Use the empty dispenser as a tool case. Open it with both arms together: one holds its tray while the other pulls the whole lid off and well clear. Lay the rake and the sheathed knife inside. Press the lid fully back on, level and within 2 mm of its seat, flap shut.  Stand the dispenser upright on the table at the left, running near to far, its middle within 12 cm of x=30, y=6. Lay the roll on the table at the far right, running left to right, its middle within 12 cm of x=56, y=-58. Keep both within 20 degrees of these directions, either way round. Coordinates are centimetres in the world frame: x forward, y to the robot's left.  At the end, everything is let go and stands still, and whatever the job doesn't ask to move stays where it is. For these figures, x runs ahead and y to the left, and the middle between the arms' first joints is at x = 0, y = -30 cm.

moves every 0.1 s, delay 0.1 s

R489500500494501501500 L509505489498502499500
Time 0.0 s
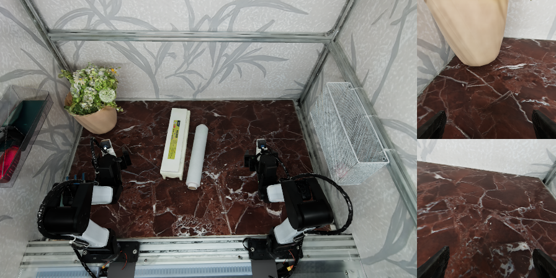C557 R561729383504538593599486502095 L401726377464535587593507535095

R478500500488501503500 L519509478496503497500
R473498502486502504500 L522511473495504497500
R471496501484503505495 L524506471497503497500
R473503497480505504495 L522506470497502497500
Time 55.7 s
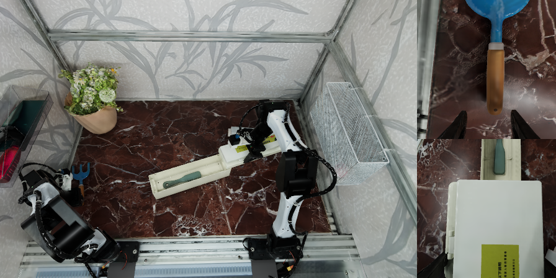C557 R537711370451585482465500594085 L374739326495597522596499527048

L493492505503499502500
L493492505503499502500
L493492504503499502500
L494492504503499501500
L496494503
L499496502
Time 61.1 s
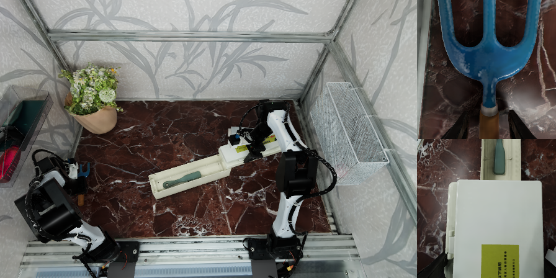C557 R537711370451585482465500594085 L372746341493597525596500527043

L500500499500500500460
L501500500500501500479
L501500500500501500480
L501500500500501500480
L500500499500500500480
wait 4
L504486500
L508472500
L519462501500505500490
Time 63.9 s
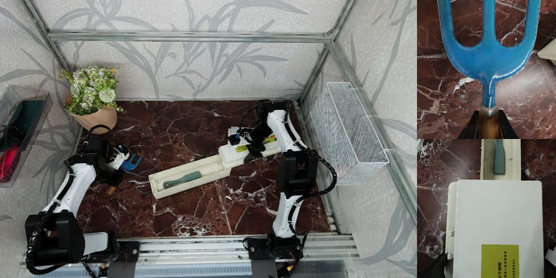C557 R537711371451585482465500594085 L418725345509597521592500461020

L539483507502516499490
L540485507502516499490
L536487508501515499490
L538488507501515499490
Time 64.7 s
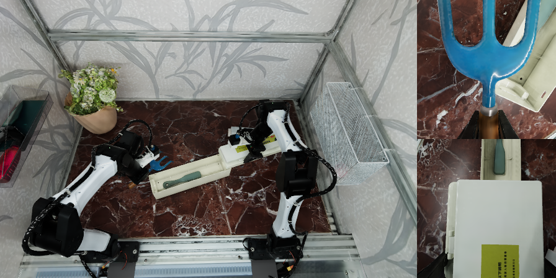C557 R537711371451585482465500594085 L443722347516597516572499431020

L539490509502516498490
L541490509503517498490
L543490509502517498490
L541490509502516498490
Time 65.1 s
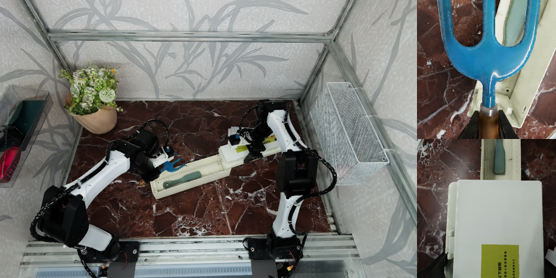C557 R537711371451585482465500594085 L454722348518597513559499419020

L541491508502516497490
L535492506501515497490
L532492506501514497490
L528492505501512497490
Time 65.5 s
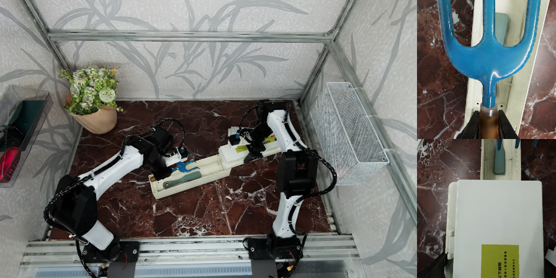C557 R537711371451585482465500594085 L466722351521597510545500411020

L522492503501509498490
L517495503501506498490
L515497503501504498490
L513498504501502498490
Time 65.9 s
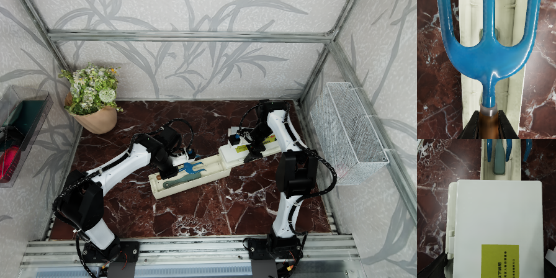C557 R537711371451585482465500594085 L471723351521597508538500407020

L514498505501502497490
L514498507502501497490
L515498508502501497490
L514498507502500497490
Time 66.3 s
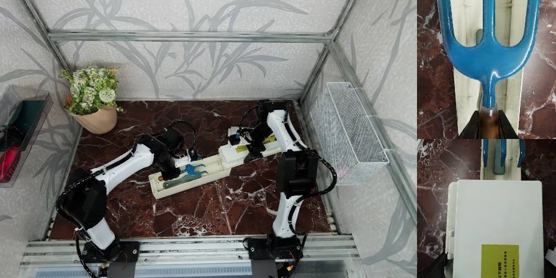C557 R537711371451585482465500594085 L473725350521598507536499407020

L512496507502500497490
L510493507502499497490
L508492507502499497490
L508492507502499497490
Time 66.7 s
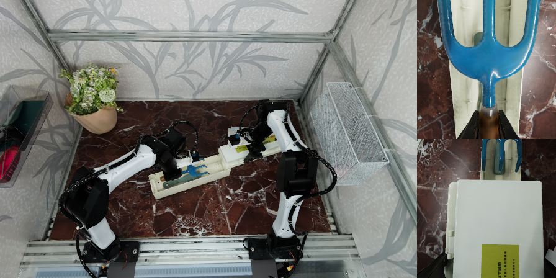C557 R537711371451585482465500594085 L474726350521597507535499406020

L508492507502500497490
L507492507502500497490
L507493506502500497490
L505496503
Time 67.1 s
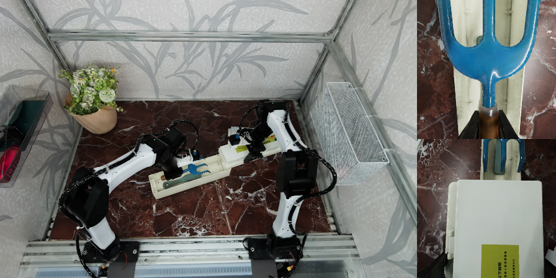C557 R537711371451585482465500594085 L475725352522597508536500407020

L503498501
hold
hold
hold
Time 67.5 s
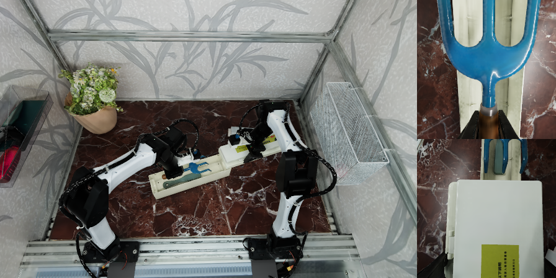C557 R537711371451585482465500594085 L476724352524597509536500407020

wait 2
L500502499
L500503499
L500505498
L500506496
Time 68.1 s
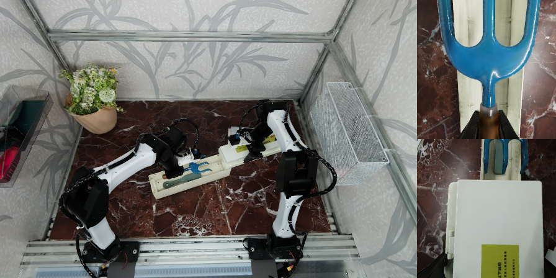C557 R537711371451585482465500594085 L476724353524597509536500407020

L499507496
L497507495
L496507495
L495507495498499502490
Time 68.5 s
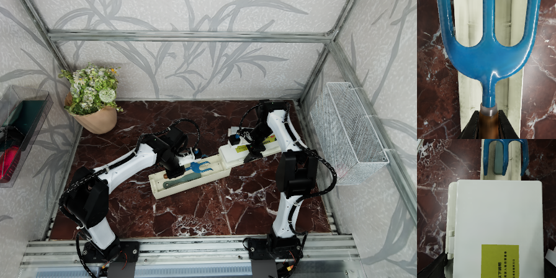C557 R537711371451585482465500594085 L477724353525596511535501407020

L495507495498499502490
L495507495
L496506496
L497504497
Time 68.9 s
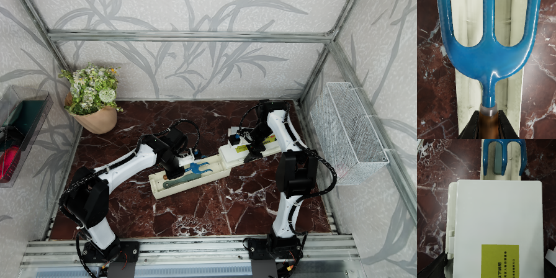C557 R537711371451585482465500594085 L477725352525596509536500407020

L498501499
hold
hold
hold
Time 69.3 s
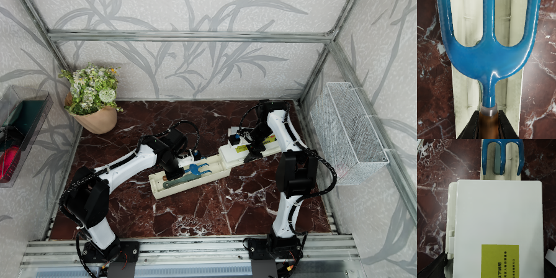C557 R537711371451585482465500594085 L477726351524597509536499407020

L500503500
L500507500
L500510500
L500510501
L501510502
L501511503
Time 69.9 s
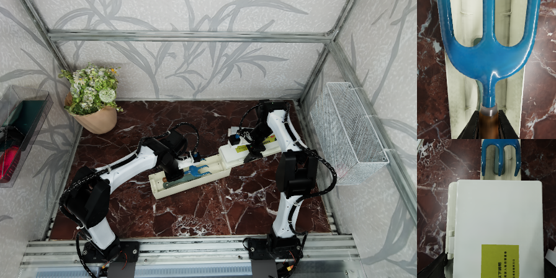C557 R537711371451585482465500594085 L476728351524597508536499407020

L501517502
L501521503
L501518503
L501516503
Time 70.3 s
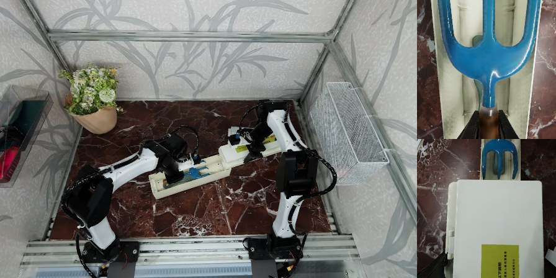C557 R537711371451585482465500594085 L476733351524597508536499407020

L501514503
L501513503
L501512503
L501509503
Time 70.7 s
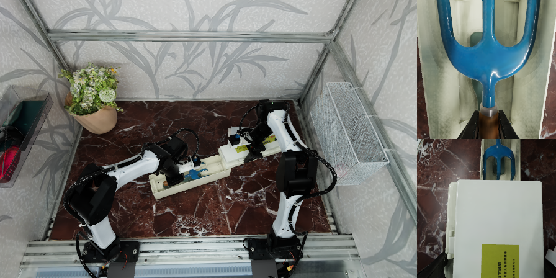C557 R537711371451585482465500594085 L476737350524597508537499407020

L501508503
L501509503
L500511503
L500510502
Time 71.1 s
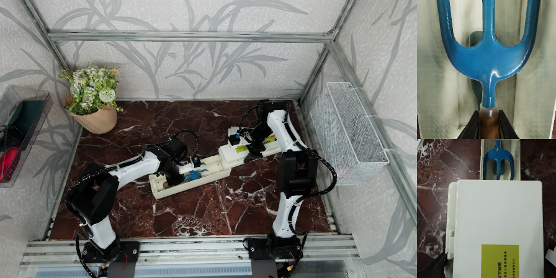C557 R537711371451585482465500594085 L476739351524597509537499407020

L500507502
L500503503
L500502503
L500502502
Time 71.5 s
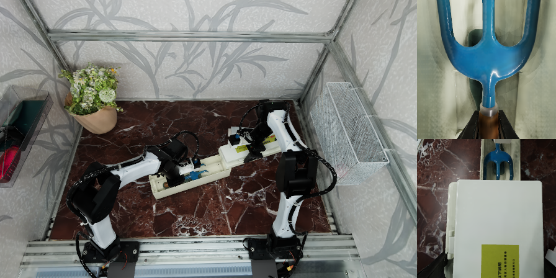C557 R537711371451585482465500594085 L476741351524597509537499407020

L500502502500501500514
L500502502500501501508
L500501501500500500507
hold
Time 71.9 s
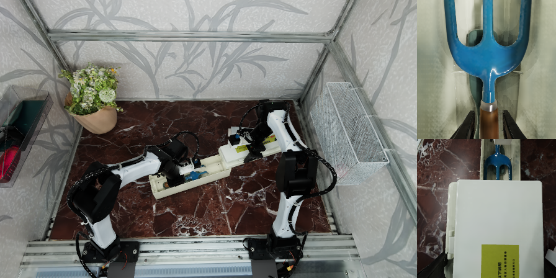C557 R537711371451585482465500594085 L476741351524597508536499407029

hold
hold
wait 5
L500484500
L500468500
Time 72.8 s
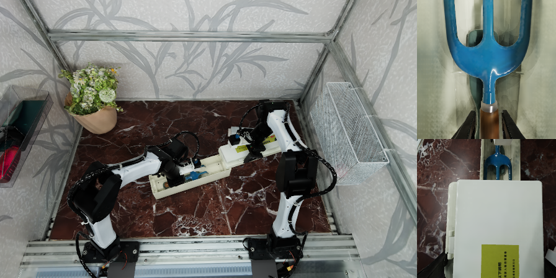C557 R537711371451585482465500594085 L476741351524597509536499407028

L500453501
L499442500
L484450502500501501500
L468463503499501503500
